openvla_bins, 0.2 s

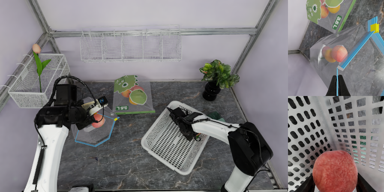R 278 184 906, 48 21 85, 67 -72 -20, 66. L -232 79 718, 12 9 99, 50 86 -14, 1. Camera 872, 0 -64 -77

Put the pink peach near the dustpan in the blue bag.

128 128 128 128 128 128 143 128 128 128 128 128 128 0
